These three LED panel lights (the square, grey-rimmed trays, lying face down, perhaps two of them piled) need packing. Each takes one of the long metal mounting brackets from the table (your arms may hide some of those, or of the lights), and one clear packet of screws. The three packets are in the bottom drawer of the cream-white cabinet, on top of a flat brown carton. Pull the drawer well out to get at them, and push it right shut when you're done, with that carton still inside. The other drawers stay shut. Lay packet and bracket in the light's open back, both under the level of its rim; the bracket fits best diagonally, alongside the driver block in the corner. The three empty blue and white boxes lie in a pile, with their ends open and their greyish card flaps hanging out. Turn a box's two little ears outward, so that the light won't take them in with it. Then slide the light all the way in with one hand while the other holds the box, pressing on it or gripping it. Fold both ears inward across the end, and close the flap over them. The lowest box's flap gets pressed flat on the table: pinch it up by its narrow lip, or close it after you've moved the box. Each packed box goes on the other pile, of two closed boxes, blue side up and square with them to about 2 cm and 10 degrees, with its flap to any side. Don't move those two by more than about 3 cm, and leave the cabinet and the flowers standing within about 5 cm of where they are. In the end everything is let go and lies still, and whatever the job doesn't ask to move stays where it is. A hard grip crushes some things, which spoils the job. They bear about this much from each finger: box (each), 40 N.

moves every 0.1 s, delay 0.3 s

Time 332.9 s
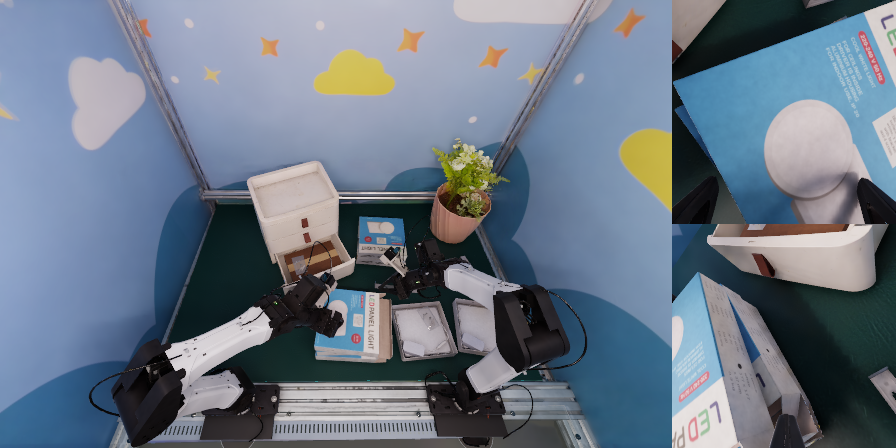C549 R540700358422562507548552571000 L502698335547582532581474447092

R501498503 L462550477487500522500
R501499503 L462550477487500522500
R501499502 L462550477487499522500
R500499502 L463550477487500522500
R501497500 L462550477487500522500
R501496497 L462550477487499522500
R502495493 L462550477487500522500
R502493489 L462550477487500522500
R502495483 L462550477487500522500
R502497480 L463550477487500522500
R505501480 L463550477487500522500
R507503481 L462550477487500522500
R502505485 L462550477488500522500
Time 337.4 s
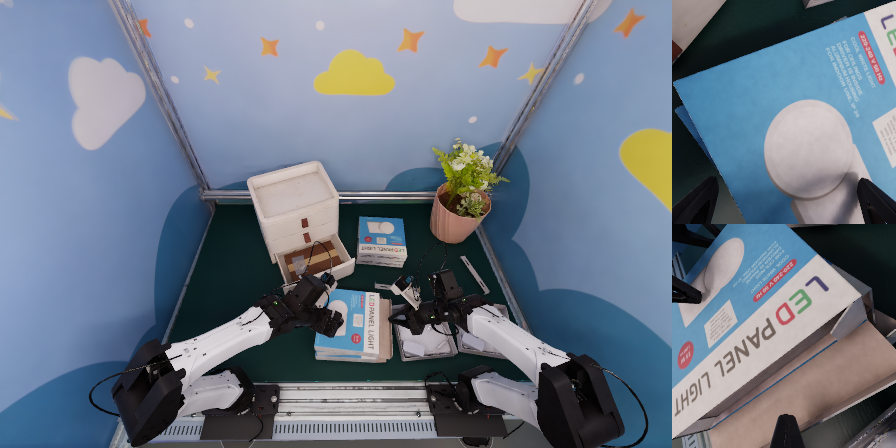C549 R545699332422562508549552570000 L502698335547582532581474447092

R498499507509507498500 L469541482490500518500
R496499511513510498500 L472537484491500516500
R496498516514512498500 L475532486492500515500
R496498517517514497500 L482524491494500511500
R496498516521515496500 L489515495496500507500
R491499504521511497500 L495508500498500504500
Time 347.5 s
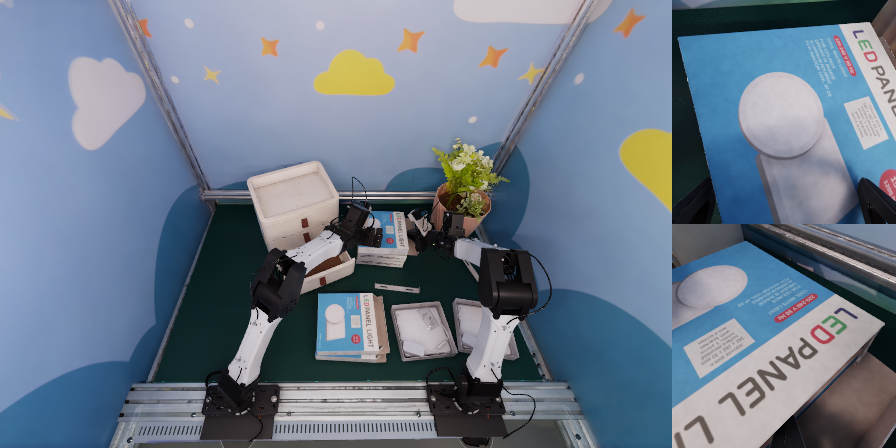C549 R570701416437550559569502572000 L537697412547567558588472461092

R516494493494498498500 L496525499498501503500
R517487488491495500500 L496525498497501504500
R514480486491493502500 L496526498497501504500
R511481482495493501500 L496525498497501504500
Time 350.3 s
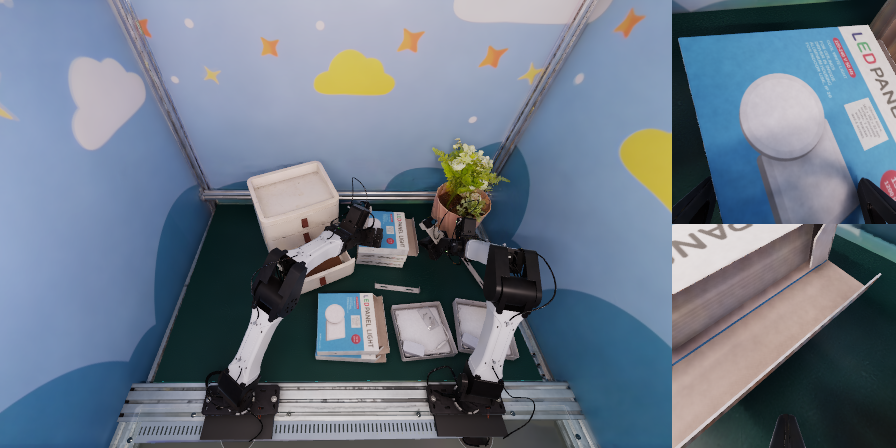C549 R585712414444560557571500570000 L537697412547566558587473460092

R493503500498498501500 L497507498
R492503500499498501500 L498507497
R493504499498498501500 L498507497
R495503498 L498507497
R498502498 L497507498
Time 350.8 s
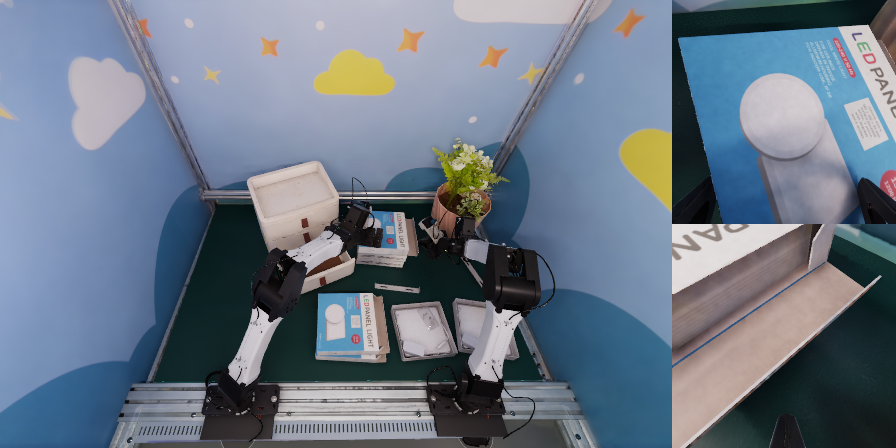C549 R585712414444560557571500571000 L537697412547566558587473460092

R499501498 L497507498
R499501498 L498507498
R499500498 L498507497
L498507497
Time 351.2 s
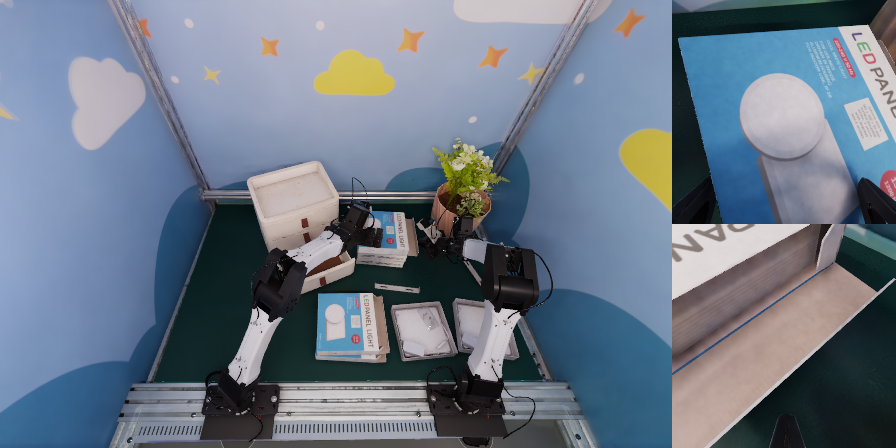C549 R584713414443561556570501571000 L537697412547566558587473460092

L497507498
L497507498
L498507498
L498507497
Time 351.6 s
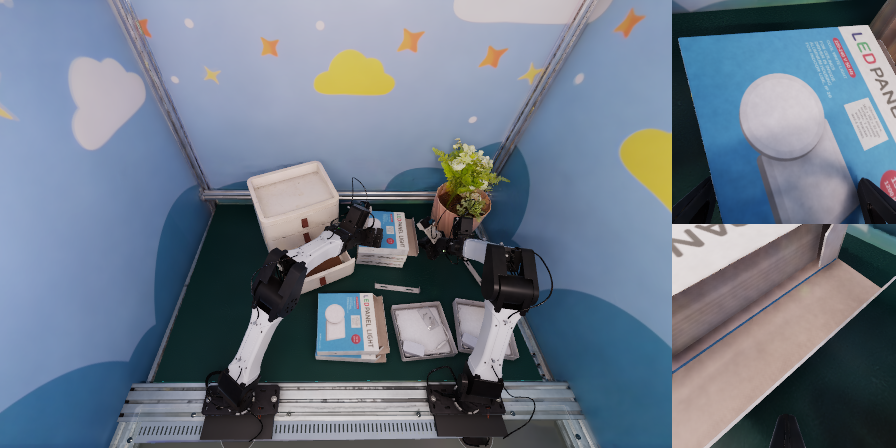C549 R584713414443561555570501571000 L537697412547566558587473460092

L498507497
L498507497
R494501495498498502500 L495509504
R488502489495496505500 L492510510
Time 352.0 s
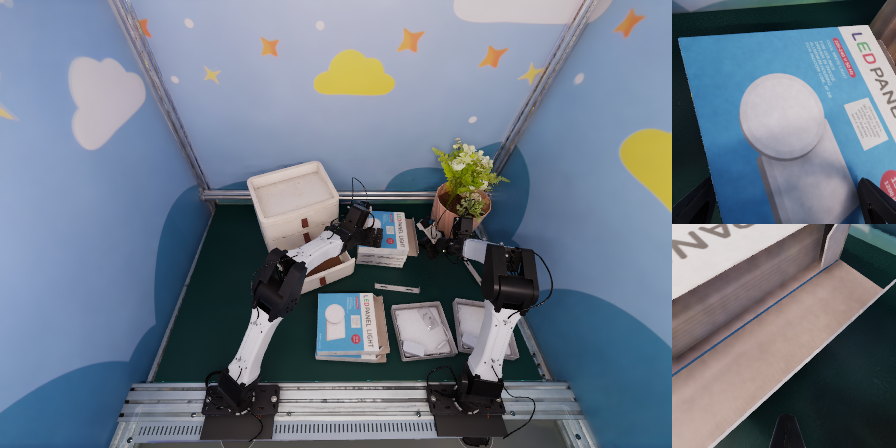C549 R583713414442561555570502572000 L537697412547566558587473460092

R484500487495494507500 L494510509
R480499486495493507500 L496510507
R484492497502495505500 L495511506
R490486507509496502500 L495511505
R495481516515497500500 L496510506
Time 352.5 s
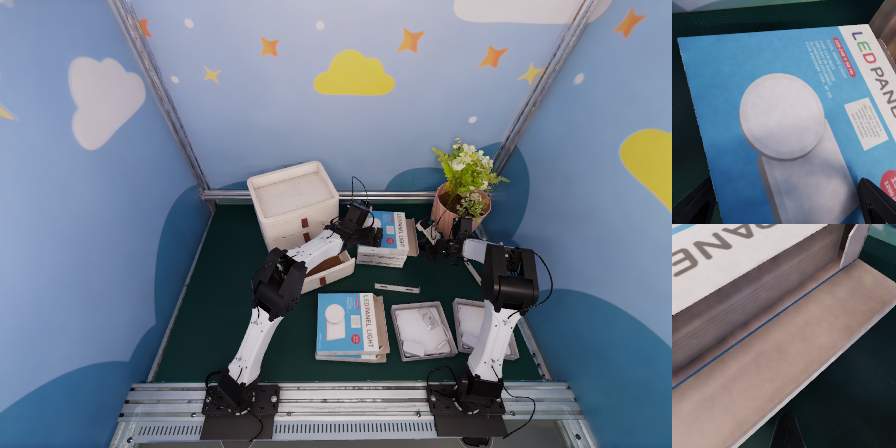C549 R580713411437560550567508574000 L538697413548567557587472459093

R496477521519497500500 L496510506
R495472524522497500500 L497510506
R494469524524496499500 L497511505
R491470519522495500500 L497511505
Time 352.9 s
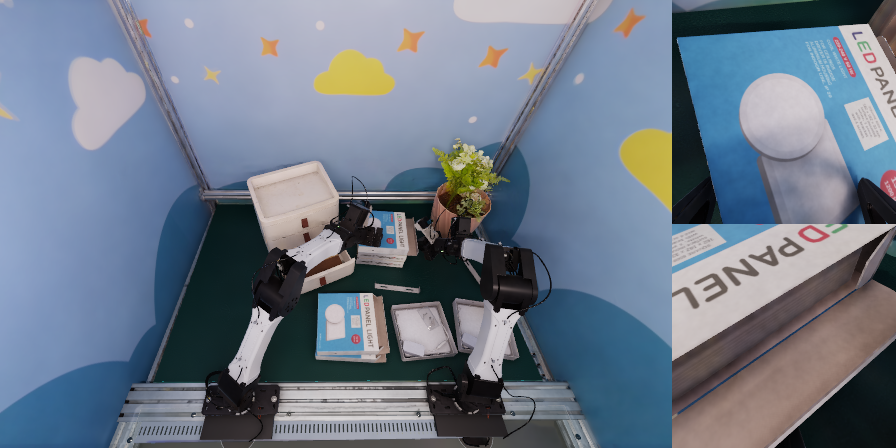C549 R579709414435554554565501576000 L538697413548567557587472459092

R489473514519495501500 L497511505
R486479506514494502500 L497511505
R485485501509493502500 L497511505
R485491495504493503500 L497511505
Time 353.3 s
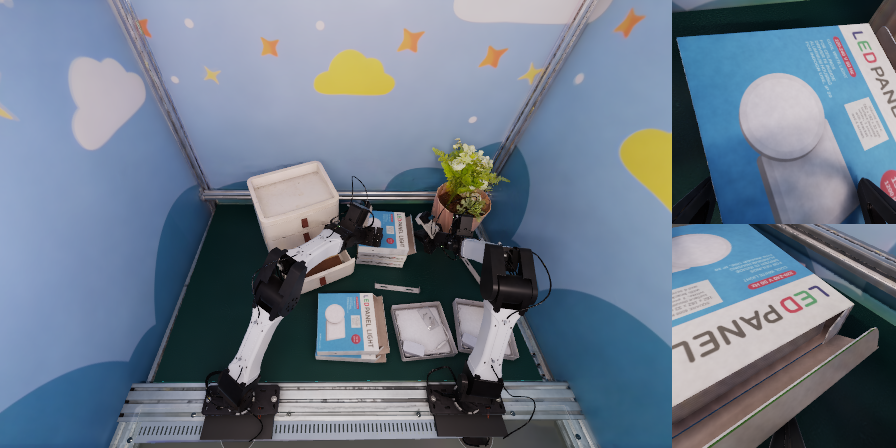C549 R578703419434544560563489577000 L538697413548567556587472459092

R485495492501494503500 L497511505
R487496494501495502500 L498511505
R489497495501497502500 L499511505
R488497494501496502500 L505508503499500500500
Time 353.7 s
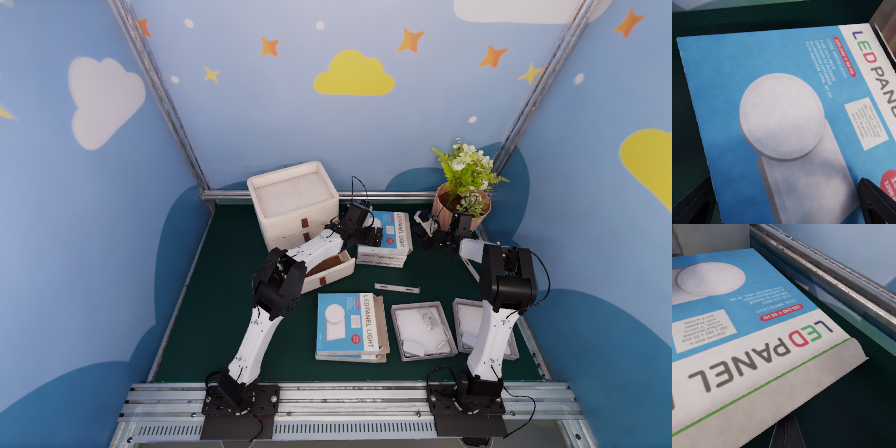C549 R575700420429540559559487580000 L538697413548567556587472459092

R487496493501495502500 L510505501500502498500
R488497494501496502500 L510505501500502497500
R488496493502495502500 L512503501501503496500
R487494493502495503500 L514500501501503495500
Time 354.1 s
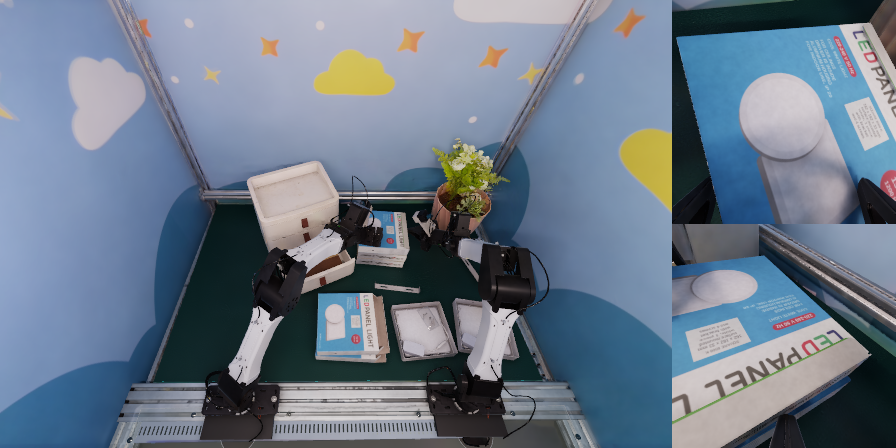C549 R573700419427538557557488581000 L538697413548568556587473459092

R486494492502494503500 L516498500502504495500
R485493492502494503500 L518497500502505494500
R484492491502493504500 L520495499503505494500
R483491490503493504500 L522493499503506493500
R483491490503493504500 L522493499503506493500
R483491490503493504500 L524492498503506493500
R483491489502492504500 L525492498503507492500
R483491489502492504500 L525492498503507492500
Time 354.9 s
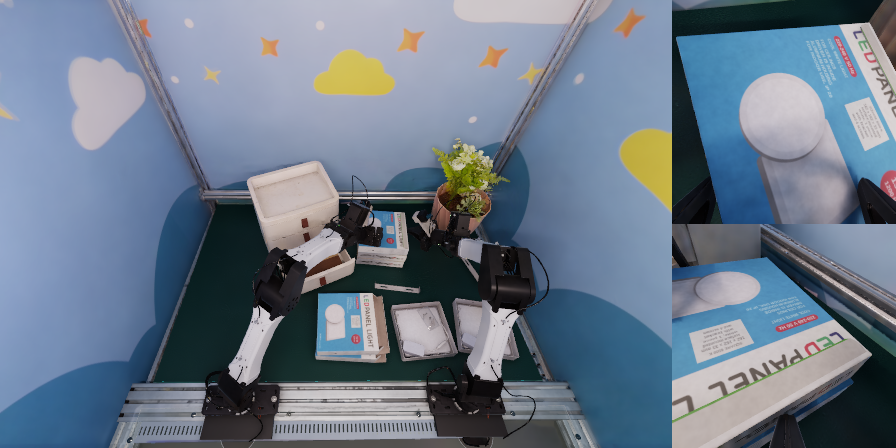C549 R573700419427538557557488581000 L538697413548568556587472459092

R483491490502493504500 L525492498503507492500
R483491490502493504500 L525492498503507492500
R483491490502493504500 L525492498503507492500
R483491490501493504500 L525492498504507492500
